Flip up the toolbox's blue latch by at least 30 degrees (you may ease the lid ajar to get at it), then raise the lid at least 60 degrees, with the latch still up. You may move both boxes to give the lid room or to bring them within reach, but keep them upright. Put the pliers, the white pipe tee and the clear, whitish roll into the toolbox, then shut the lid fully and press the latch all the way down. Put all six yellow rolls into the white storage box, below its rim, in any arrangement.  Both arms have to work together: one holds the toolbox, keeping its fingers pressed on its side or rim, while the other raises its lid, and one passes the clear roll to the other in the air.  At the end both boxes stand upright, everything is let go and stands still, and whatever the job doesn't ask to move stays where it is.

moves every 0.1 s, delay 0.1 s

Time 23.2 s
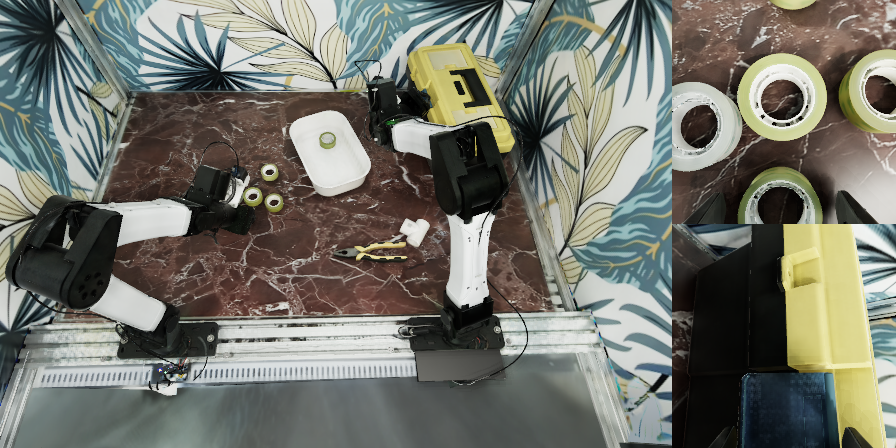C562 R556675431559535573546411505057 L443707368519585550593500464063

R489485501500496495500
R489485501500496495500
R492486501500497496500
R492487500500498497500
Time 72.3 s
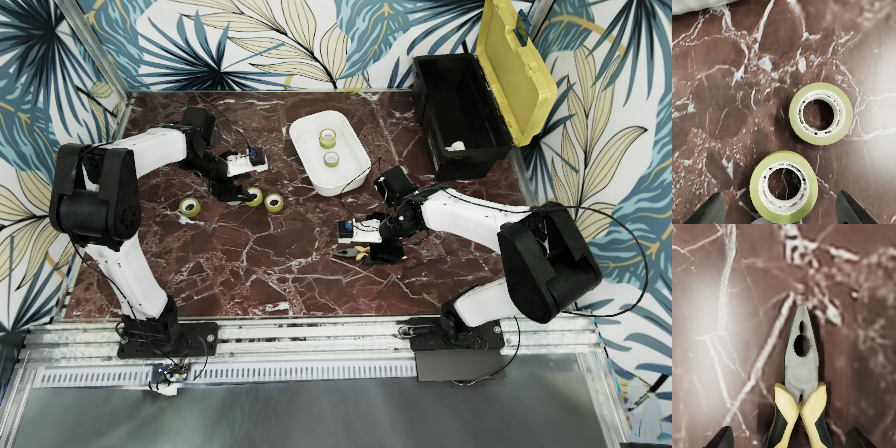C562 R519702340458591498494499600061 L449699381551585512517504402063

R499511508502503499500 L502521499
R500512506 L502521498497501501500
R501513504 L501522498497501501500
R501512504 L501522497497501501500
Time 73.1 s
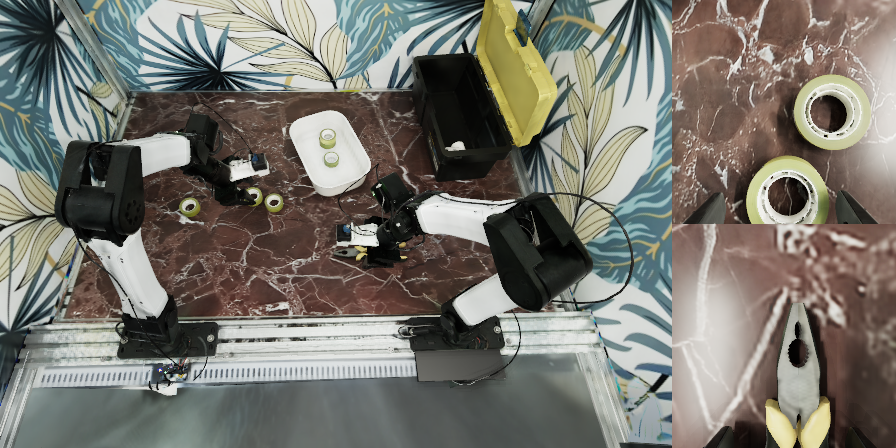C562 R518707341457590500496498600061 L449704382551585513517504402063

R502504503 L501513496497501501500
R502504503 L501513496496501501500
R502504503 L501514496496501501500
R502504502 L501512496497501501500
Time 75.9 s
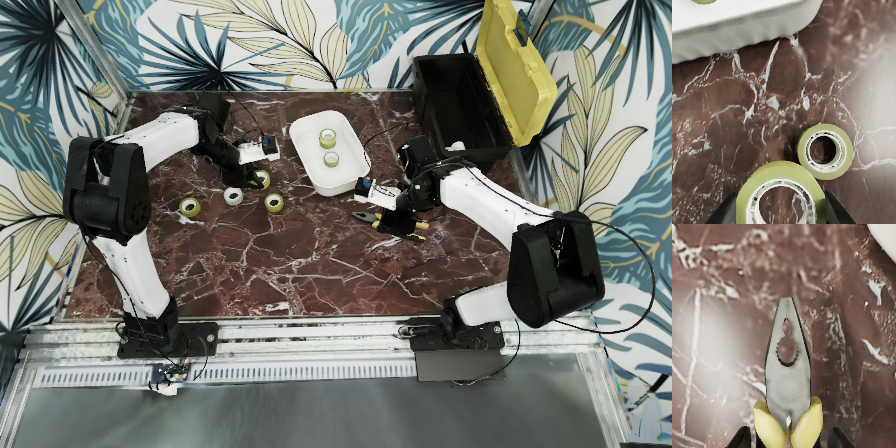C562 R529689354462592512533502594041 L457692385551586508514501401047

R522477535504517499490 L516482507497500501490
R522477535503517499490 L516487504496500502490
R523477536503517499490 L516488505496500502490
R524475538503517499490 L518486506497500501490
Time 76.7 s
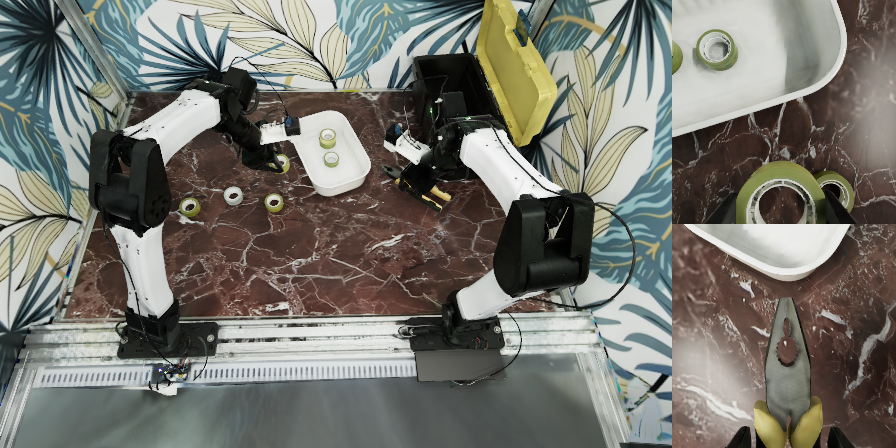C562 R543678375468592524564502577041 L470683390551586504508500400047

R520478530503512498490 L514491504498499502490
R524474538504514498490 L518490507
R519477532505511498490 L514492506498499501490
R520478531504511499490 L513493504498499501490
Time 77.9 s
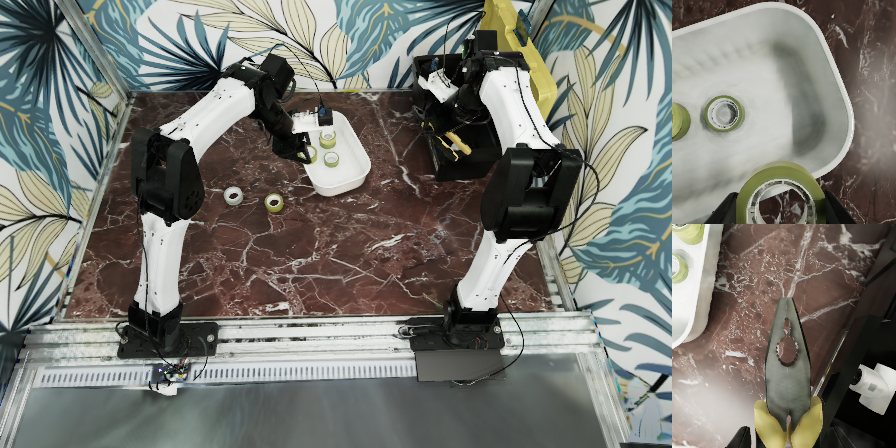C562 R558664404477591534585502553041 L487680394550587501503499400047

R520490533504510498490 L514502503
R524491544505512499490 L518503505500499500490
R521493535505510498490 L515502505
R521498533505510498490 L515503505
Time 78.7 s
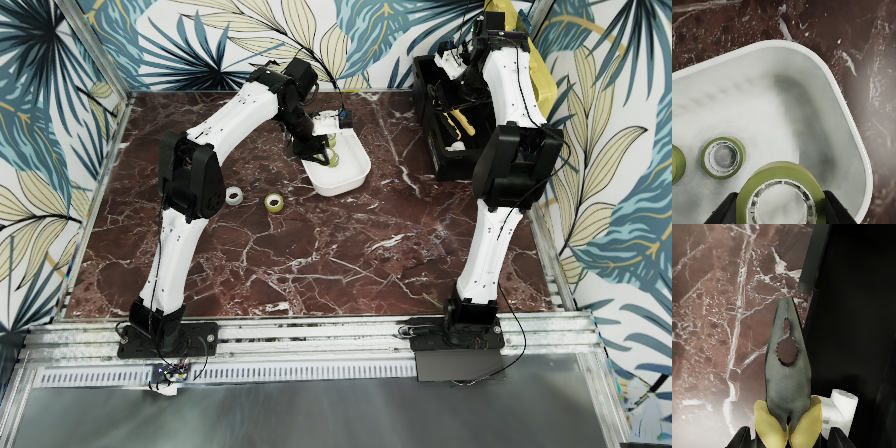C562 R567668422482591537593503537041 L498685396550587499501498400047

R520507535508508497490 L513508508
R522510543510509497490 L515510509502498499490
R519506537509507497490 L513508507
R520509535509507497490 L514508508503498499490
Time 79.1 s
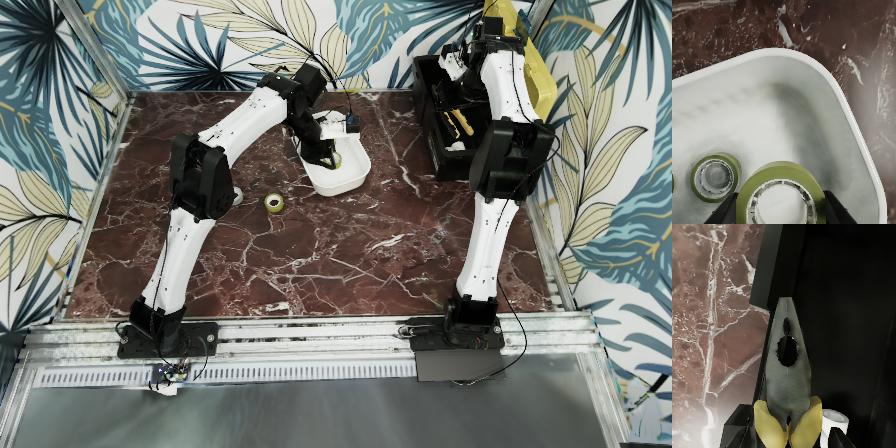C562 R571675430484591538595504530041 L501689396549587498501497400047

R520511535510507497490 L515509510503497499490
R522514540511508497490 L516512511503497498490
R519509535510506497490 L513509511503497498490
R519511535510506497490 L512510510503497498490
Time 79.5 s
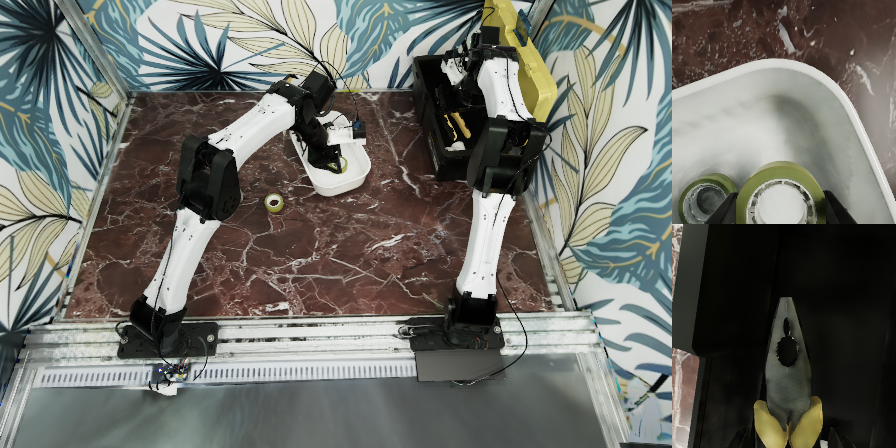C562 R574684436486591539597504525041 L505694396549587498501497400047

R519512534511506497490 L512512510504497498490
R520513537512507496490 L512516510503497498490
R518509533511506496490 L510517507502497499490
R517508530511506496490 L508517507501497499490
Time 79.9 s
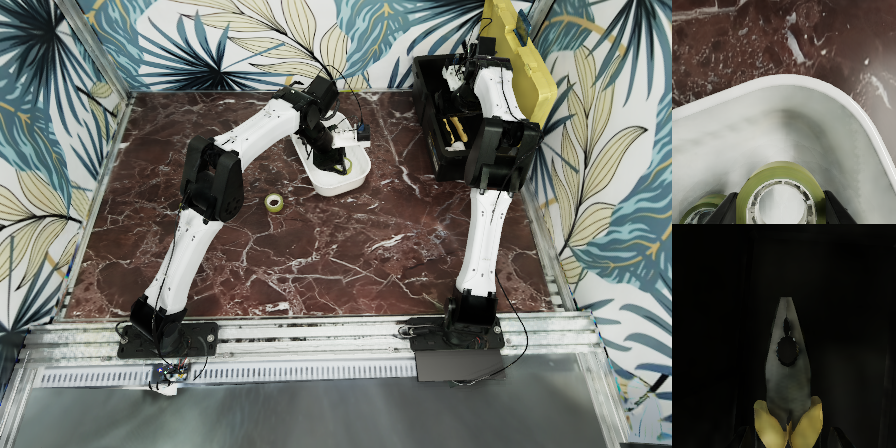C562 R577694442488590541598504520041 L508697398551586500502499400046

R516503528511505496490 L506514507502497499490
R515500527512505496490 L506512507502497499490
R514502524511505496490 L506511506502497499490
R513506522509504497490 L506509506502497499490
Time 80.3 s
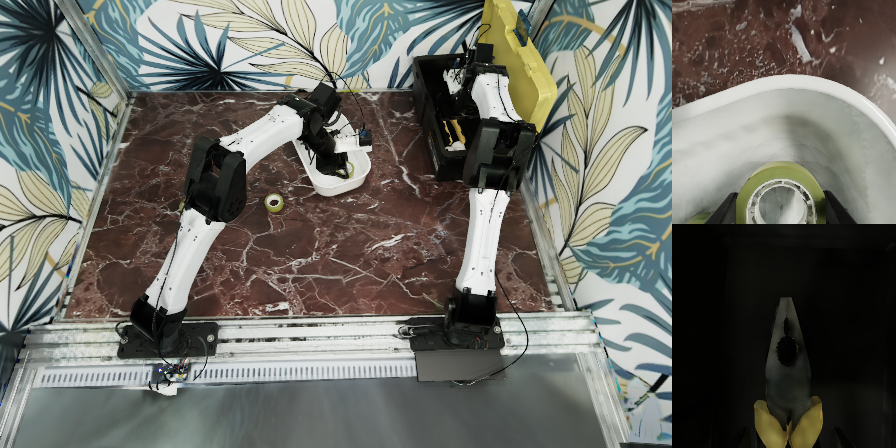C562 R579698446490589545599503517041 L509701398551586501503500400046

R511509518507504497490 L505508506501497499490
R510510516506503497490 L504508506
R509511515506503498490 L504508506
R507512515505503498490 L504507505
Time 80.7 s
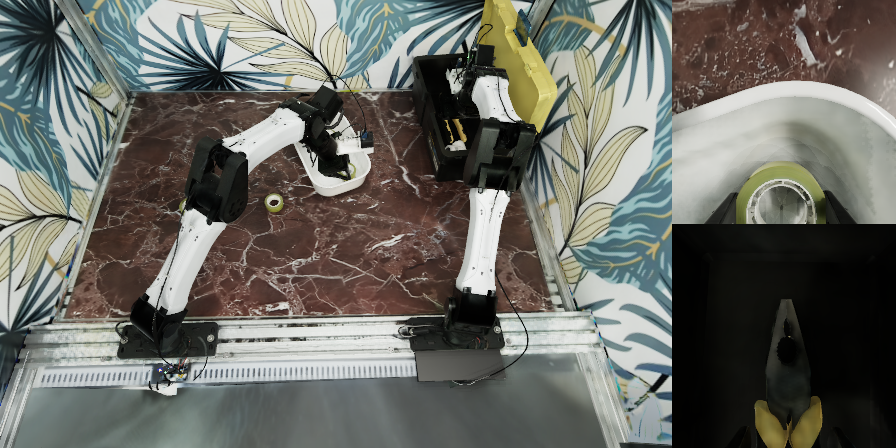C562 R582700448492587548599501514041 L511703399552586502503500400046

R506512514505502498490 L504506505
R506505513505502498490 L503504505
R506496513507501498490 L503502505
R506491514508501497490 L502501505
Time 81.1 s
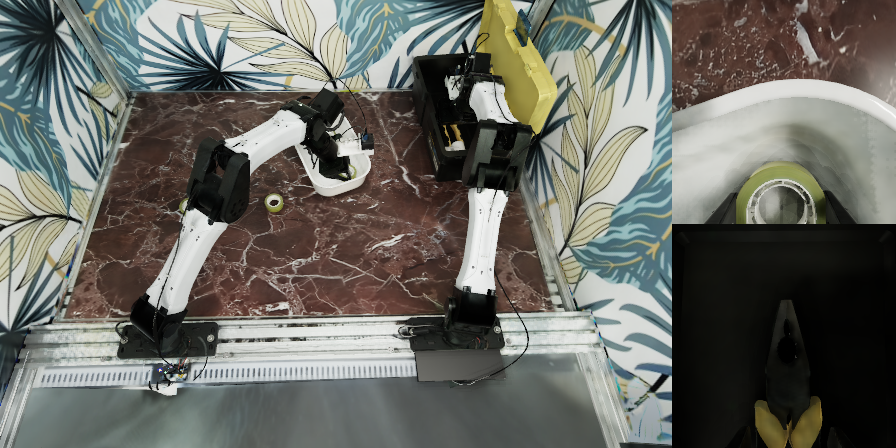C562 R582706448492588546599503513041 L511705399552586502504500400046

R505490514508501497490 L502501505
R505489513507501497490 L502501504
R505488513507501497490 L502501504
R505489511506501497490 L502500503
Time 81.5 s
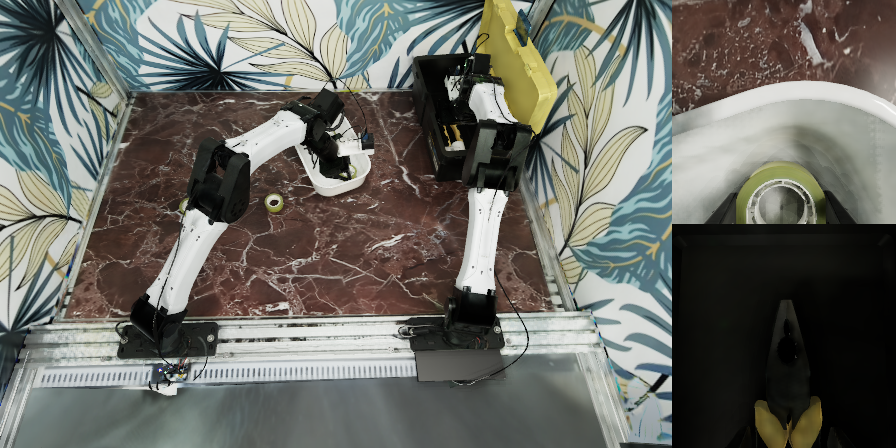C562 R582706449492588548599502513041 L511705399552586503505500400046

R504490509505501498490 L501499502
R504492506503501498490 L501498502
R502493503 L501498502
R501494502 L501498501
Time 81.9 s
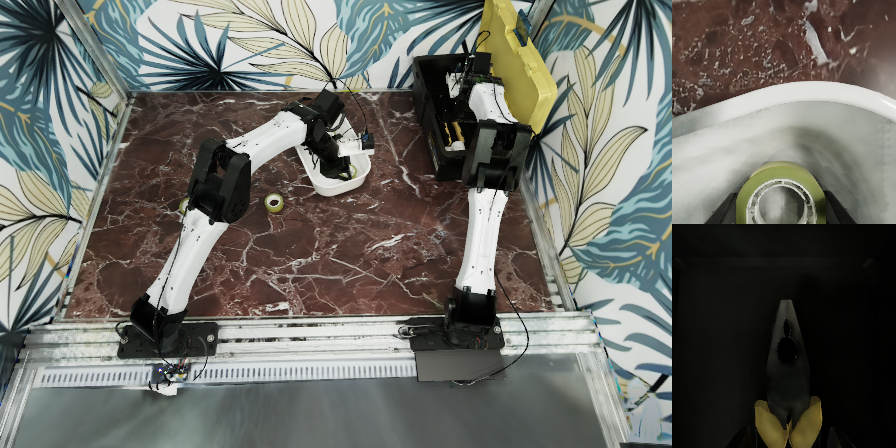C562 R583705451494586551599500512041 L511706400552586503505500400046

R500495502 L501498501
R501495502 L500498500
R500495502
R500496501
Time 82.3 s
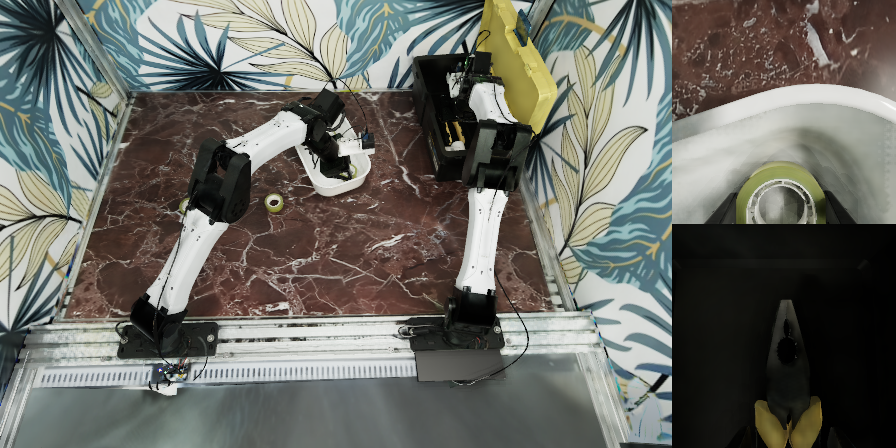C562 R583704452495586551599499512041 L511706400552586504505501400046

R500498500
hold
hold
hold
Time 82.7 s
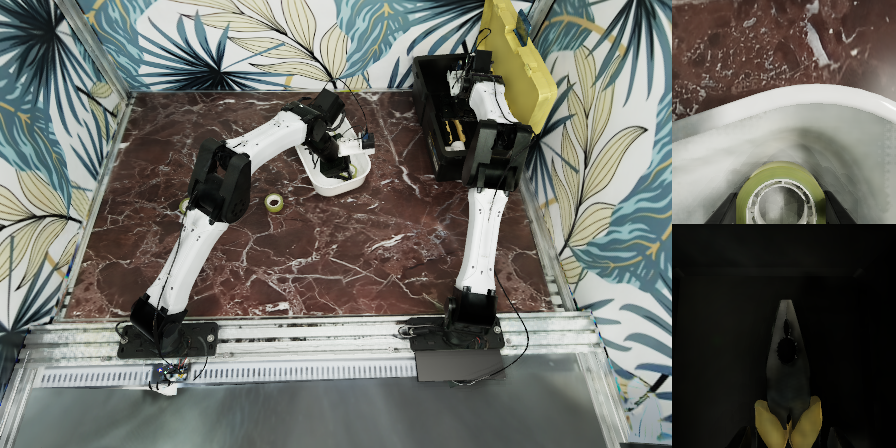C562 R583703452495585552599499512041 L511706400552586504505501400046

R499501498
R499501498
hold
hold
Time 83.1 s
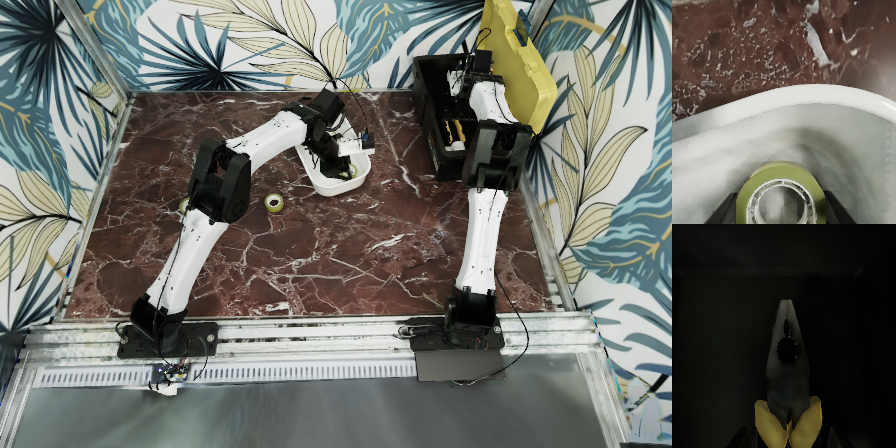C562 R583703452495585552599499512041 L511706400552586504505501400046

R500501499500500501514 L500499500501500500514
R500500499500500501511 L500499500500500500511
R499501499500500501509 L500499500500500500508
R498501498
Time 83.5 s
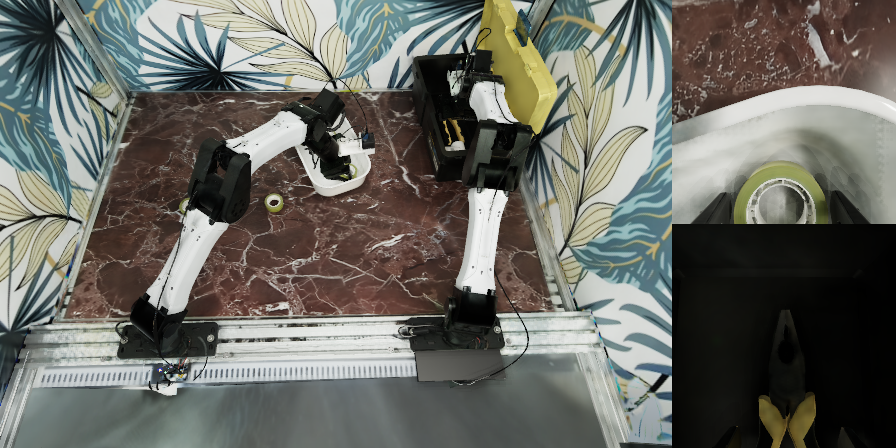C562 R583703452495585552599499512052 L512706400552585504505501400057

R498501498
R499502497
R499502497
R499502498
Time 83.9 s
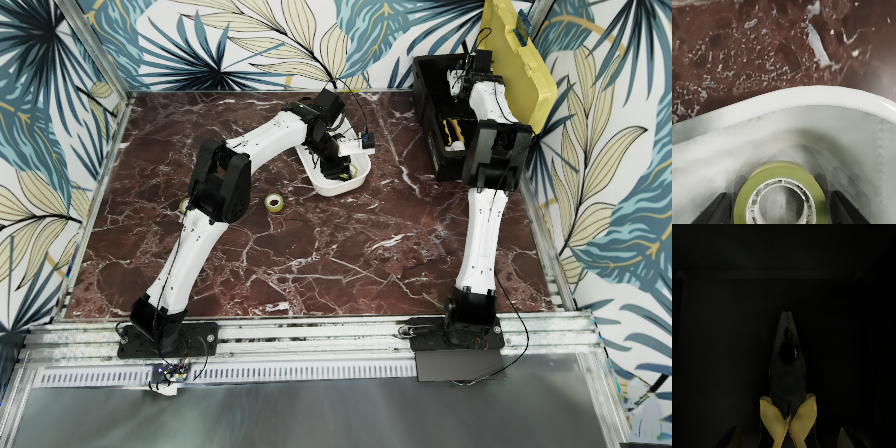C562 R583703452494585552599499512052 L512706400552585504505501400057

R499478496501500500500 L496486499500499501500
R499454492503500501500 L492473499500497501500
R493435486510502504500 L487461499499495501500
R489425483516503507500 L485448500500493501500
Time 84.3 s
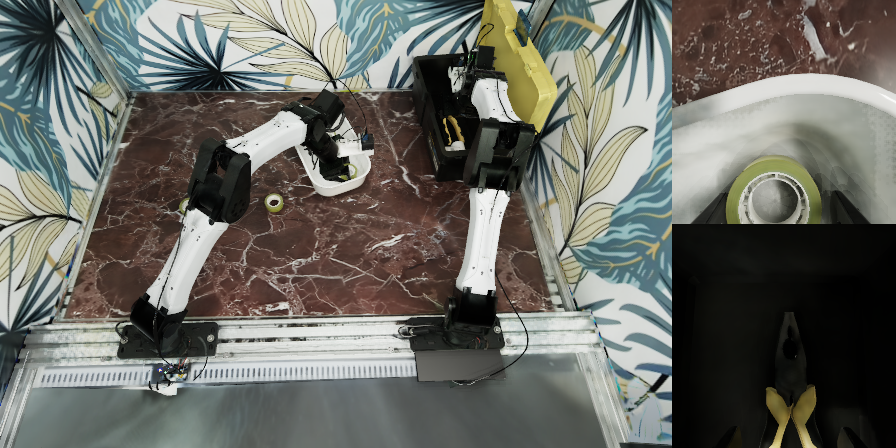C562 R583697451494584554599500512052 L510706399550587502506499400057

R487436482516504509500 L484446501501491500500
R488447490515504510500 L483451500502490500500
R488460493512503510500 L480462499500489501500
R491479495507502509500 L481478499499491502500
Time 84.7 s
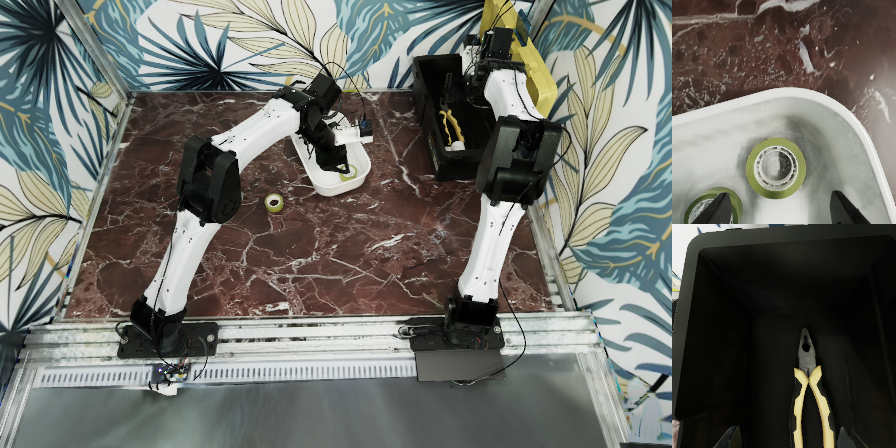C562 R579674443489574566599507509052 L508692398550586506512500401057

R489481491505502511500 L478485499498490503500
R486477487505503513500 L475487498498489503500
R484471481505503516500 L473483497498488502500
R481466478505504519500 L469476498500486501500
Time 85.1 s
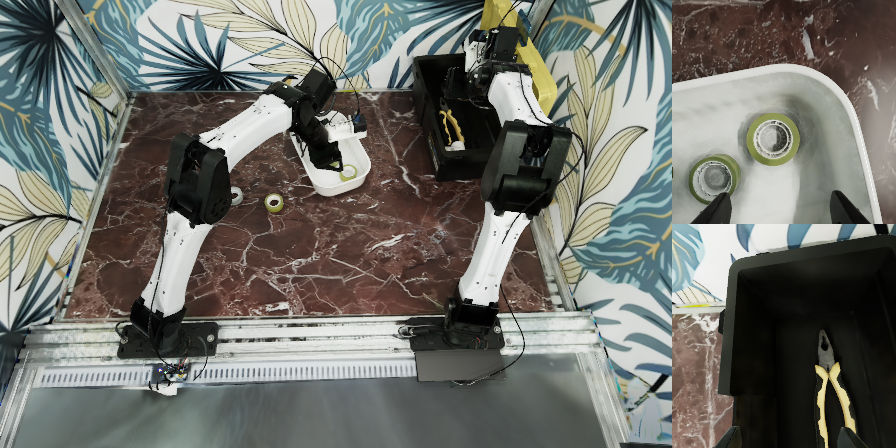C562 R575667438483570570598518507052 L503689396547588508520498402057

R479466477503504522500 L467473498501485501500
R485480484501503518500 L474478501502488500500
R484489484498502520500 L473481502502487500500
R482496482494502523500 L470486501502485500500
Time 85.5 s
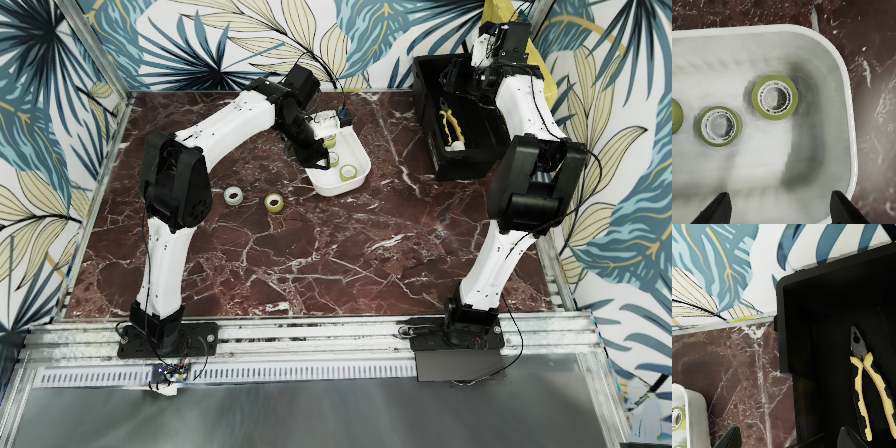C562 R569655431473562573593535505052 L494683393544589512531497405057

R479498478491502526500 L463489498501483501500
R477495477489502527500 L461486499503482500500
R476495476487502527522 L462485502504482499500
R475498476485502526522 L462488502504482499500
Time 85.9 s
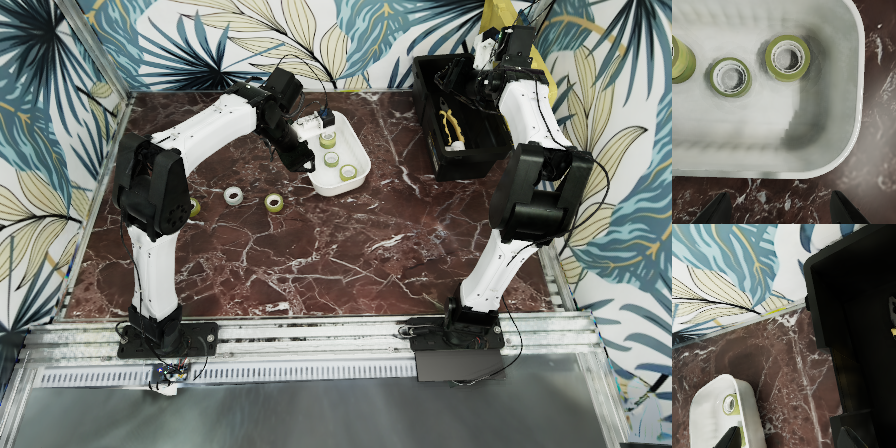C562 R563651424460559570583556500057 L484682390539590516545496411057

R475502476483502526512 L463492502504482499507
R473504477481501526500 L463495501504482499507
R473504478480500525500 L463496501504482499500
R473503478479500525500 L463495502505482499500
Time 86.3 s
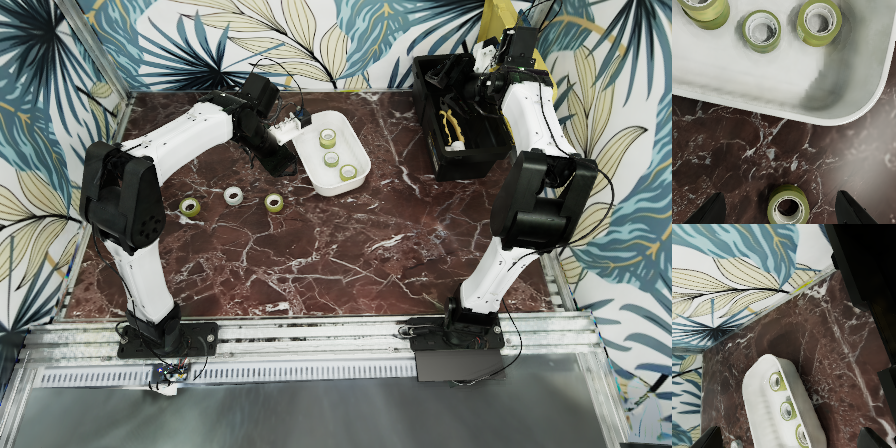C562 R557649417448557563567574489073 L472681387536591522559497419063

R471501478479500524500 L464497503505482499500
R470497478479499523500 L465499502505482499500
R470496479478499522500 L466500502505482499500
R471495480478499522500 L466501502505482499500
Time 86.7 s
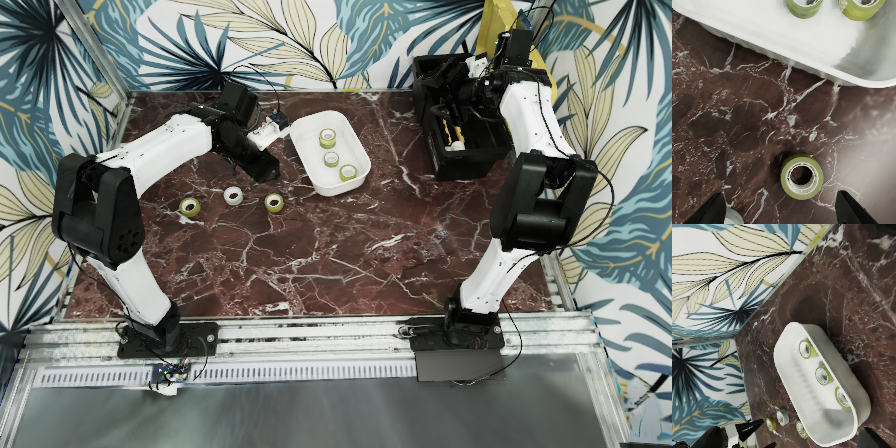C562 R550649411436555553549583473073 L461682384531591529571498430063

R472493482477499521500 L466502503506482499500
R473491483477498521500 L467503503506482499500
R474491483477498520500 L468505503506482498500
R474496484475498520500 L470505504506482498500
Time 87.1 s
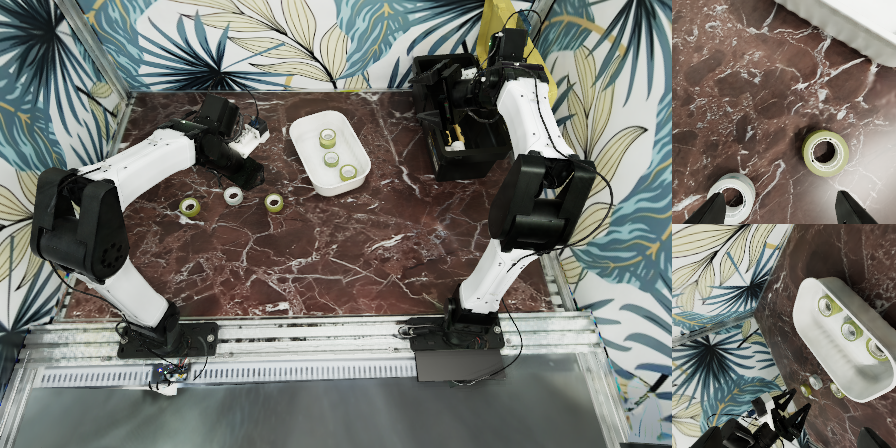C562 R542645405425551542533584457073 L451685382526590535581499442063

R475500485473499520500 L471507504507482498500
R477501486473499519500 L473507505507482498500
R483503492478499514500 L480503506506486499500
R486504494479499513500 L484503509507487499500
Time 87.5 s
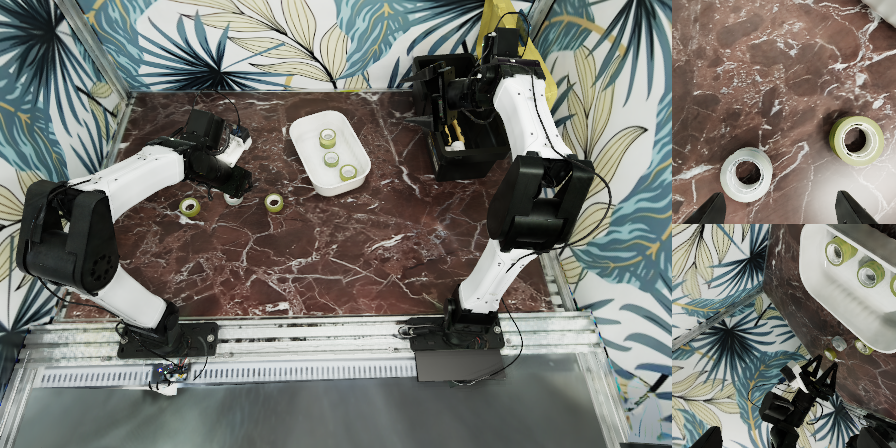C562 R536642399417545532519577440073 L443689379521590540589499455063

R487504495480499512500 L486503509507488499500
R487505494481498511500 L485506507507488498500
R489506497485498508500 L487502507506490499500
R491506498486498507500 L489500509506491499500
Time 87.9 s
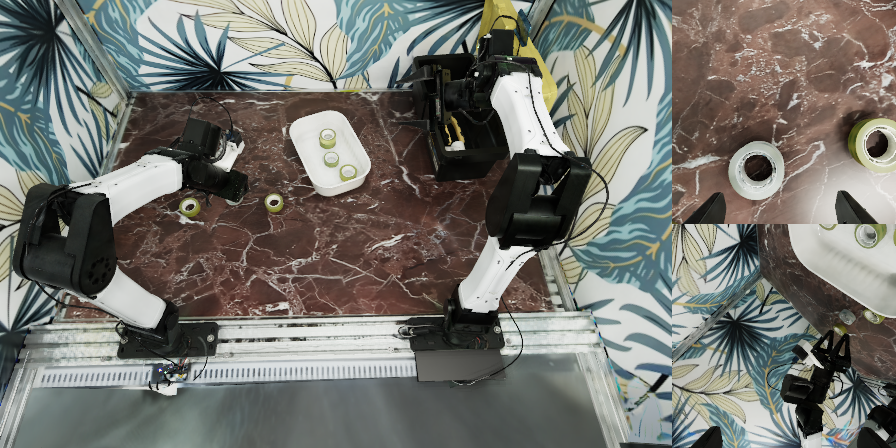C562 R533641397413542525512569429073 L440693379517589543593499464063

R492506498487499507500 L491499510507492499500
R492506498487499507500 L491502508506492499500
R491507498487499507500 L490503506505492499500
R491507498486498507500 L490503507506492499500
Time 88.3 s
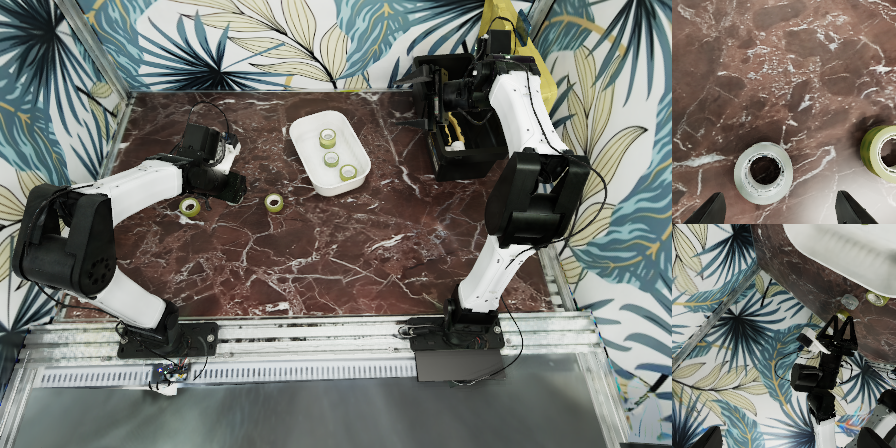C562 R531640395411539522509564423073 L439695380516587546595499469063

R492508498487498507500 L490502507506492499500
R494509500489498505500 L491500507505493500500
R495509501492499504500 L493496508505495500500
R496509502493499503500 L494495508504496500500
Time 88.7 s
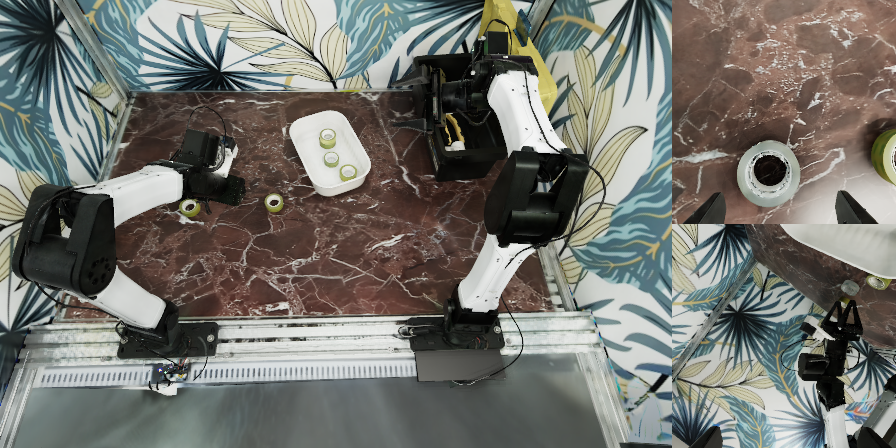C562 R530640394409537520506558419073 L438697380514587548596499473063

R496509503494498502500 L494496506504497500500
R497509503495498502500 L494496506503497500500
R497509503495498502500 L495497504503497500500
R497508502497498501500 L497497502
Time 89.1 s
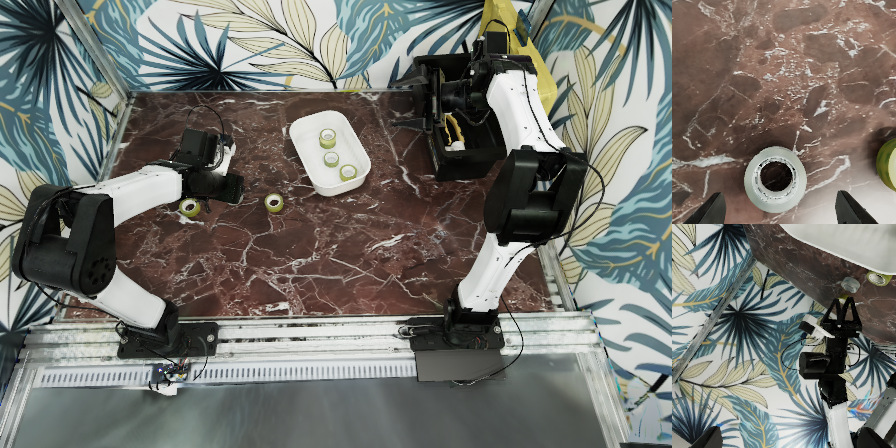C562 R530640395409536518506556417073 L437696381513586550597500475063

R498504501 L499498501
hold
hold
hold
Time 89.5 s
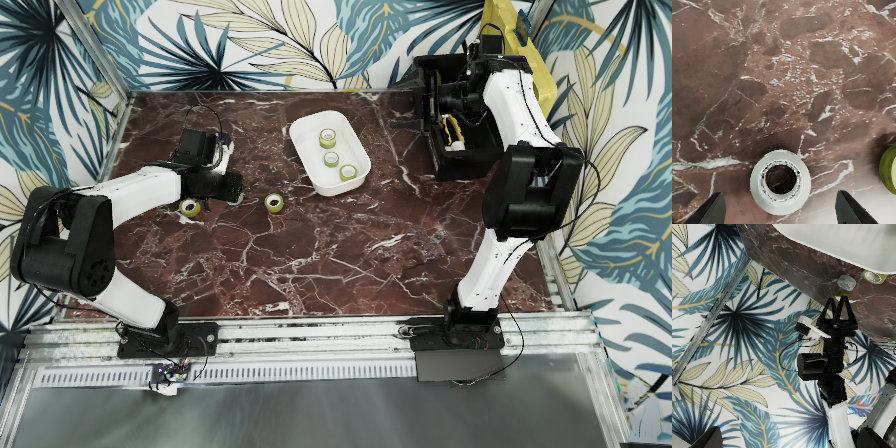C562 R529642395408536516506554416073 L436695382512585552597500477063

hold
hold
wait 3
L501510501
L501518502
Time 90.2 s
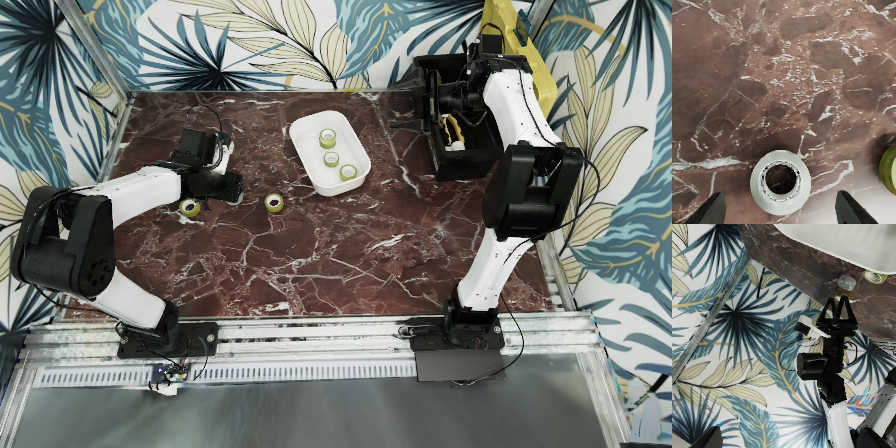C562 R529642395408536516507555417073 L436695382512585552597500477063

L501523502
L501525503
L502520503499501500500
L502515504
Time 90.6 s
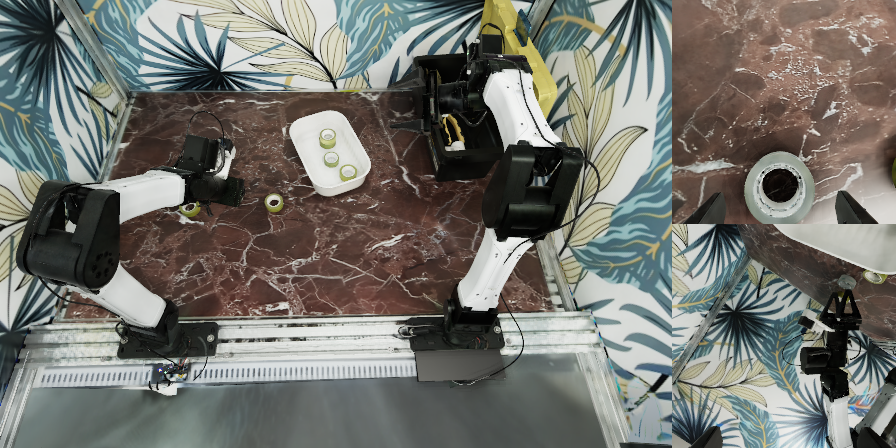C562 R529642395408536516507555417073 L436701382512585551597500477063

L501514503
L501515501
L501516500
L501517500
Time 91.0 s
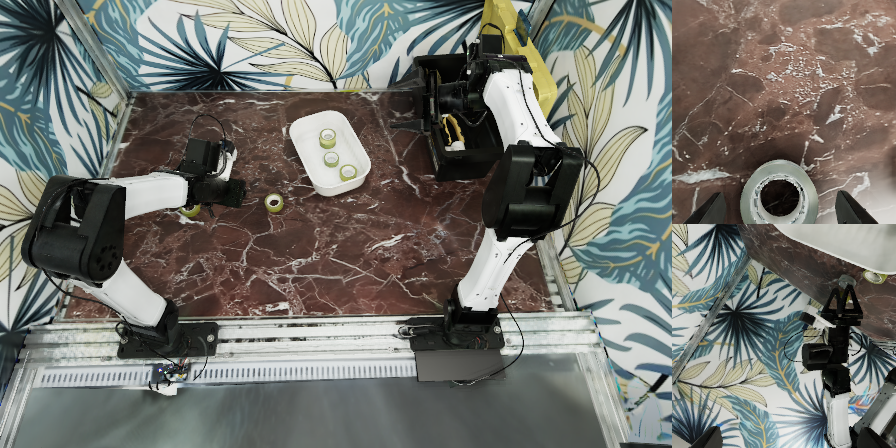C562 R529642395408536516507555417073 L436703382513584552597500477063

L501515500
L500512500
L500509499
L500507500
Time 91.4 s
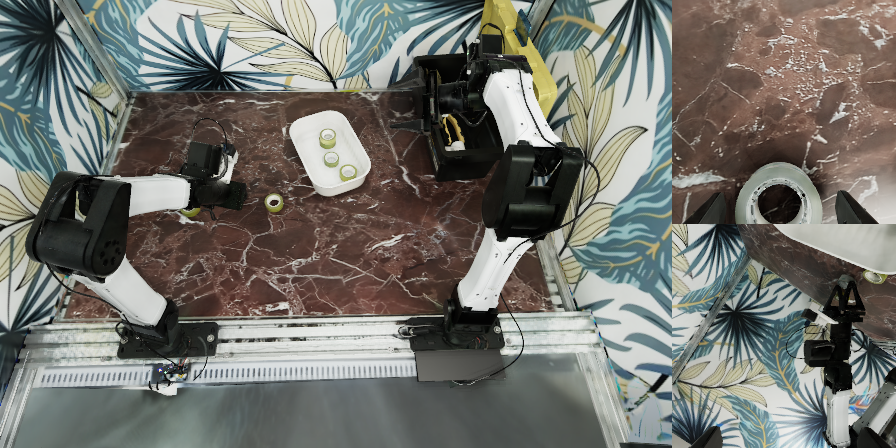C562 R529642395408536516507555417073 L436705383513584553597500477063

L501508499
L501508498
L500507498
L501504499
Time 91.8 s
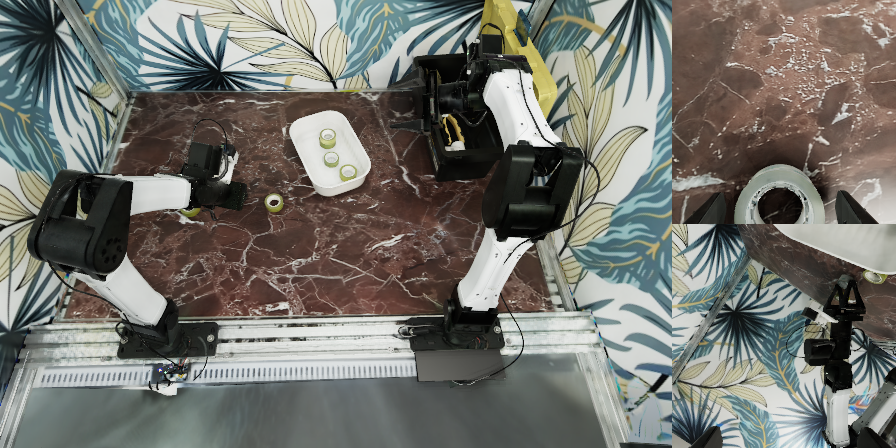C562 R529642395408536516507555417073 L436706383513584552597500477063

L500502499
hold
hold
hold
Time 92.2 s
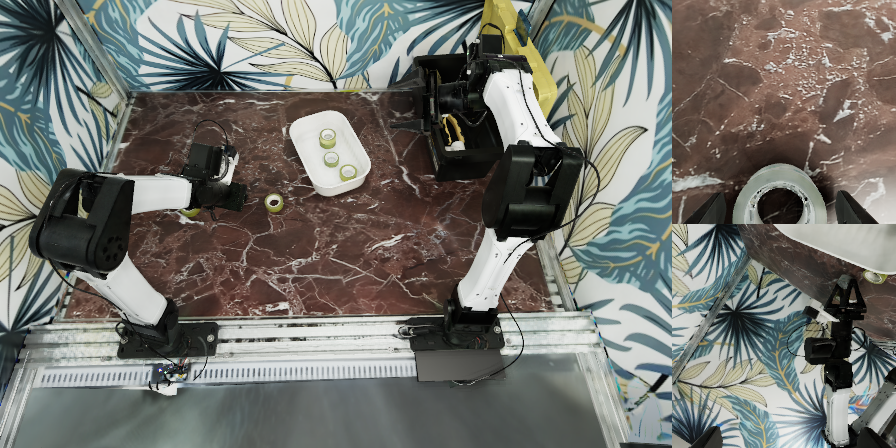C562 R529642395408536516507555417073 L436707383512585552597500476063

L500500500500500500469
L500500500500500500469
L500500500500500500484
L500500500500500500488
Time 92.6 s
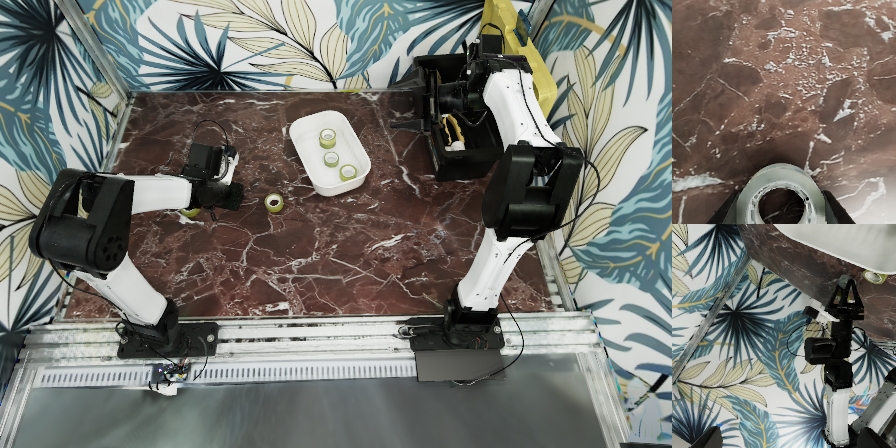C562 R529642395408536516507555417073 L436707383512585552597500476045

L500500500500500500489
L500500500500500500489
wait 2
L501477500500499499490
L502453500501499498490
L506431501503497495490
L510415505507496491490
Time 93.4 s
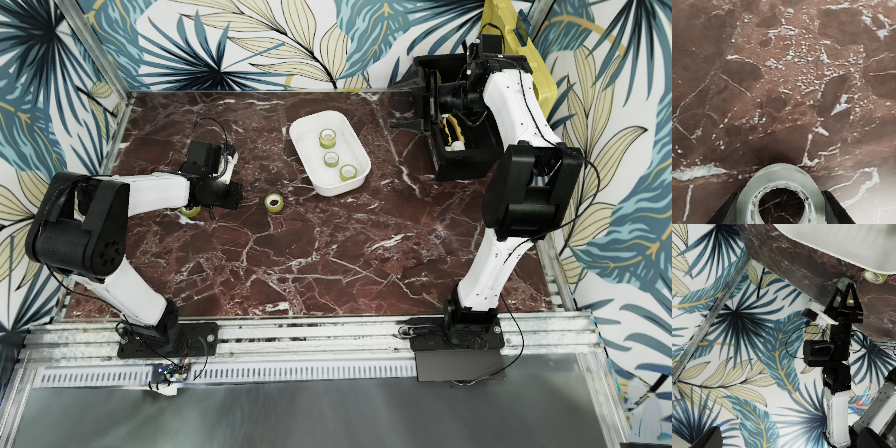C562 R529642395408536516507555416073 L436702382512585551597500477045

L521420503507496487490
L529431498505496485490
L543445498505498481490
L553452500507500478490
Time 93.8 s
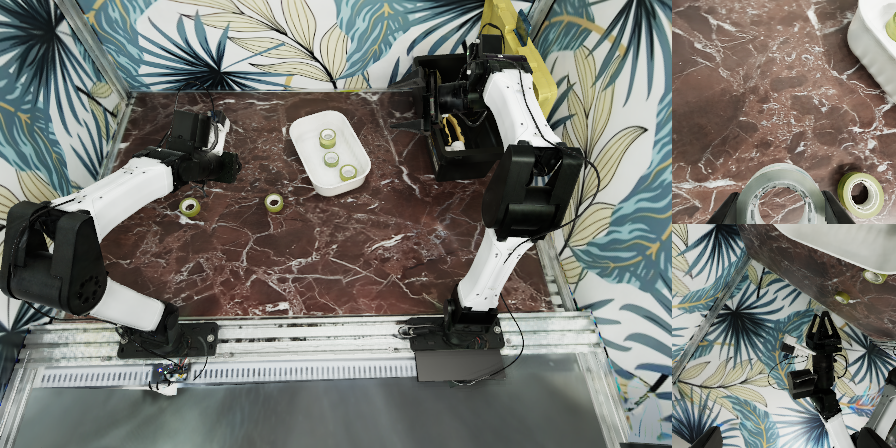C562 R529642395408536516507555416073 L442679386519577561598492479045

L554460503508500476490
L553461508509500476490
L545462512510499478490
L545464513511500477490
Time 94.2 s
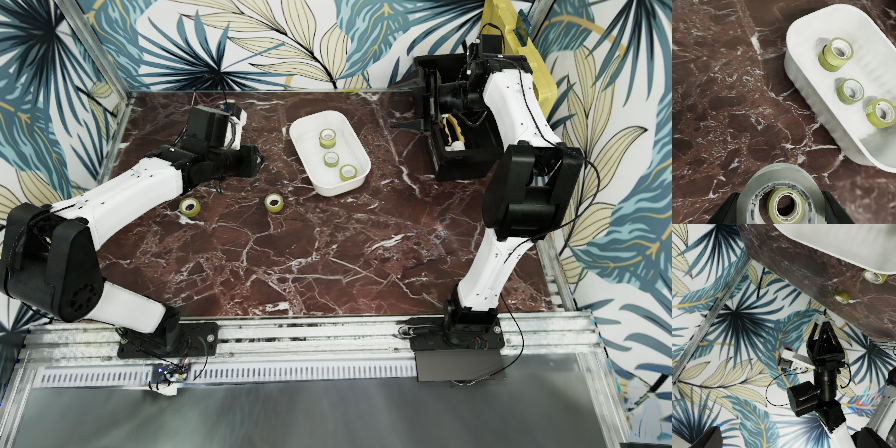C562 R529642395408536516507555416073 L457672385534570563594475477045

L547465514511500476490
L541470512509501478490
L542471510508502477490
L543470509508502476490
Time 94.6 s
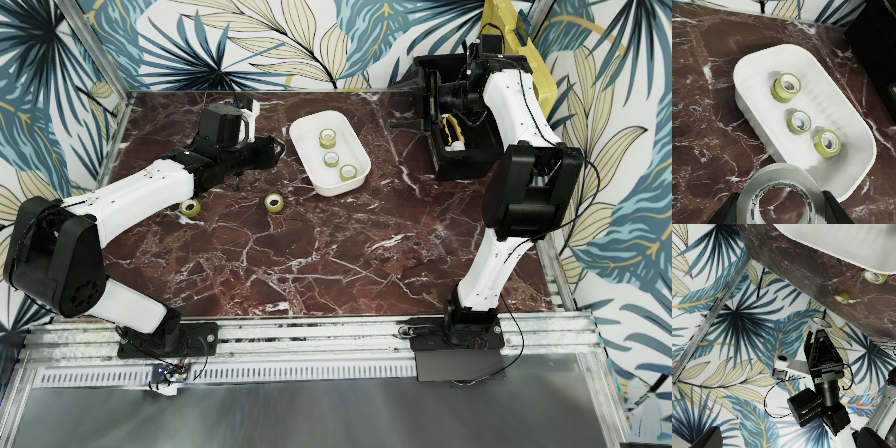C562 R529642395408536516507555416073 L469666389546557568588460474045

L537473507507502480490
L540472506507503478490
L541469507508503476490
L535472506507503479490
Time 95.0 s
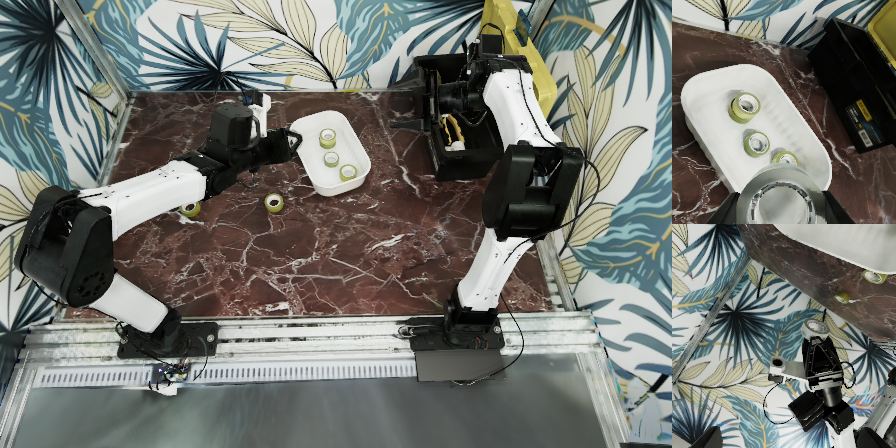C562 R529642395408536516507555416073 L479662391556545570579447470045

L538470505507504478490
L541467505507505475490
L535469504507504479490
L538467504507506477490
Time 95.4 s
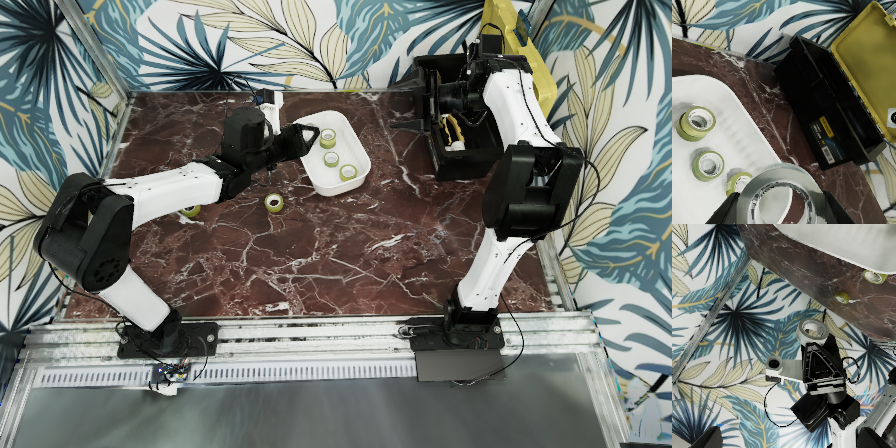C562 R529642395408536516507555416073 L489660393565532569568435466045

L541460506508506474490
L535461506508505478490
L536460504508506477490
L533458503509506478490
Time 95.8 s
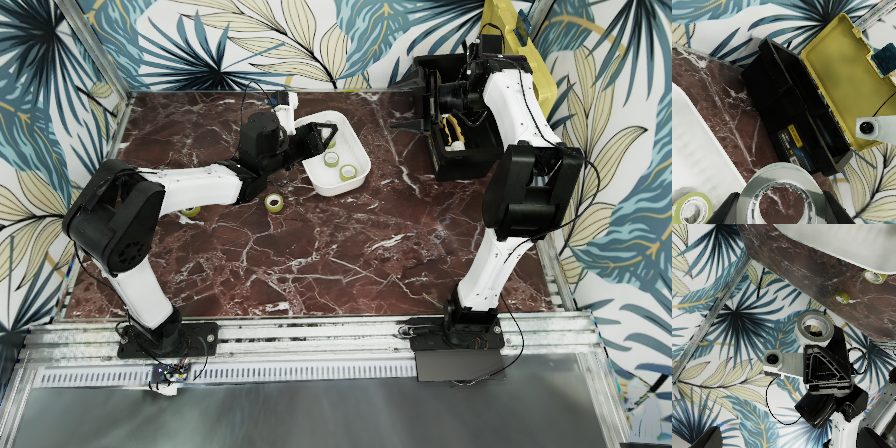C562 R529642395408536516507555416073 L499659395572520567555426463045

L533459504509506478490
L525465501508505482490
L521466500507505484490
L519466500507505485490
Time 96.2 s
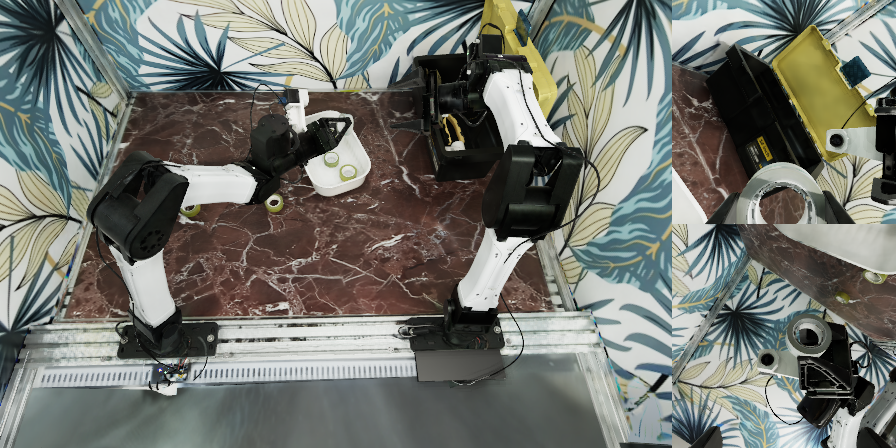C562 R529642395408536516507555416073 L507656397576507565543420458045

L520467500506505486490
L519471498506505487490
L517474497505505488490
L516474497505505489490
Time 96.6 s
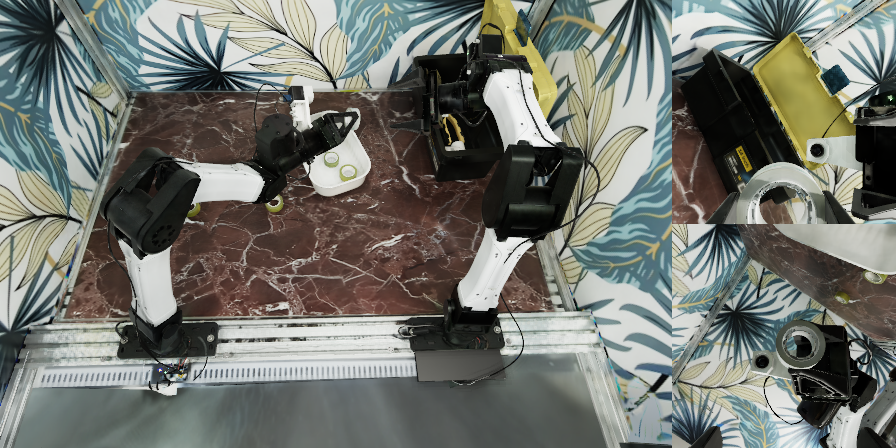C562 R529642395408536516507555416073 L511653398578498563535418455045

L515474498505504489490
L515474498505504490490
L512476497504504491490
L509479496504503493490
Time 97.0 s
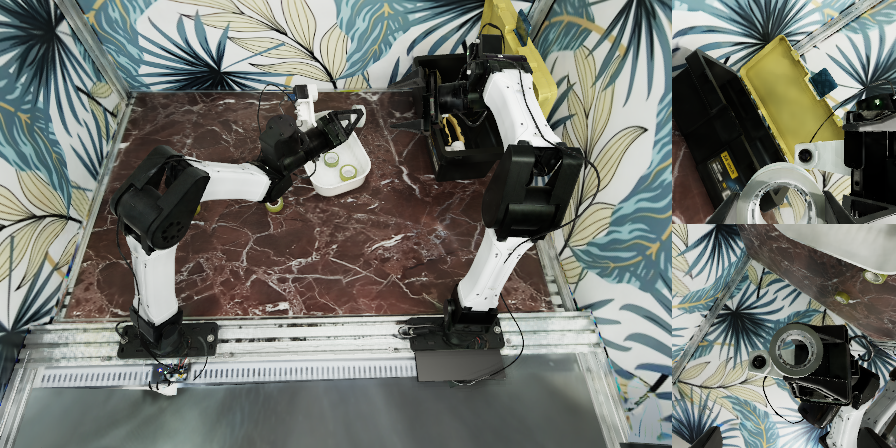C562 R529642395408536516507555416073 L514651399579493561529417453045

L507480496504503494490
L507481496504502495490
L507483497503502496490
L507483497503502496490
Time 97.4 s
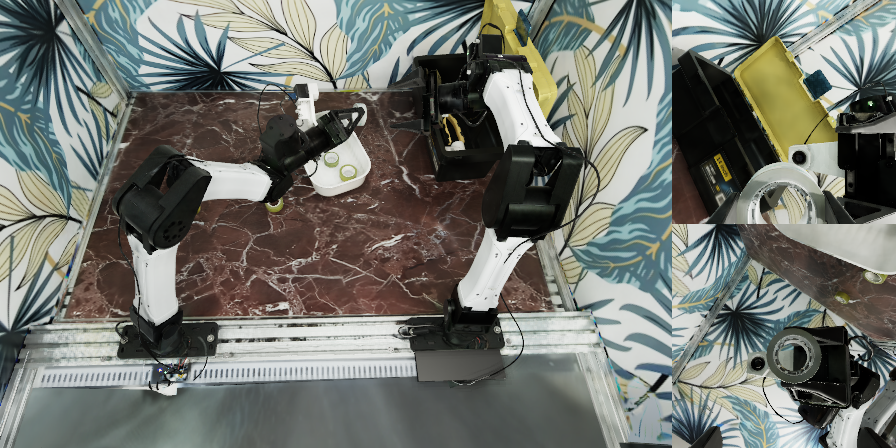C562 R529642395408536516507555416073 L514650399579491560527417452045

L506485497503502496490
L503491498502501497490
L501497499
hold
